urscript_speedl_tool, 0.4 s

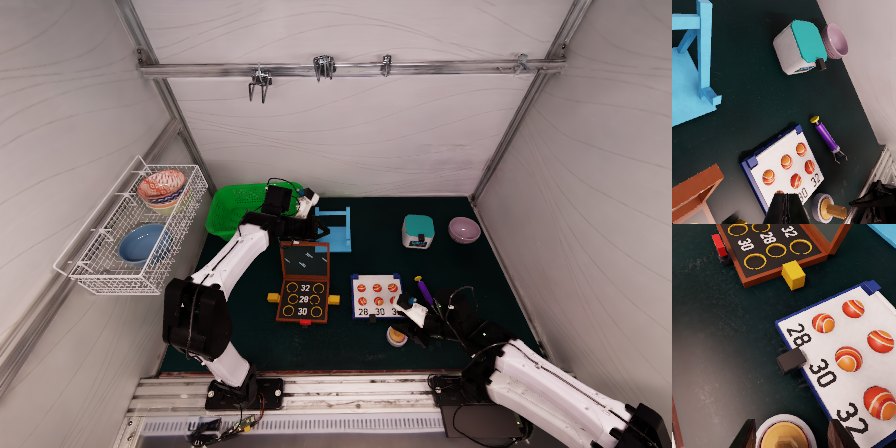R 173 765 292, -69 63 36, 45 -1 89, 43. L -36 632 510, 75 57 33, 66 -62 -42, 0. Camera 874, -1 76 65, 100 1 0

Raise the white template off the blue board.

speedl(in_tool([0.018, -0.005, 0.039, -0.32, -0.22, 0.55]), a=5) # right
rq_move(137) # right
speedl(in_tool([0.000, 0.000, 0.000, 0.00, 0.00, 0.00]), a=5) # left
rq_move(255) # left
